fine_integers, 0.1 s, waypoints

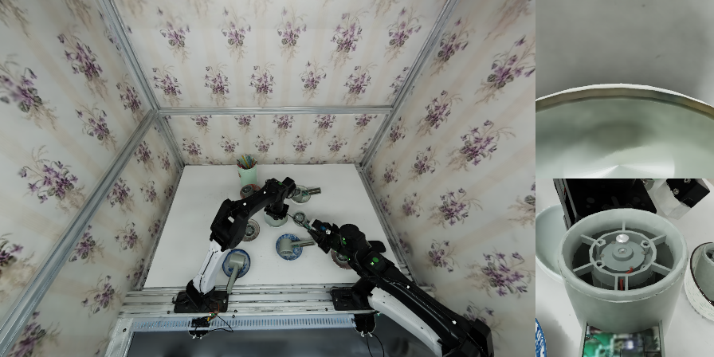R 223 -137 176, 71 54 -45, 69 -64 34, 36. L 346 3 60, 6 -2 -100, -37 -93 -1, 31. Camera -122 58 896, 65 -2 -76, -2 -100 1
22341,-13710,17552,-22266,-12680,-15706,3562,34572,318,6004,30772,-5931,967,3091

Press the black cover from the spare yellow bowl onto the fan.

22350,-13697,17575,-22298,-12605,-15618,0,33547,1091,12185,30767,-6100,1051,0
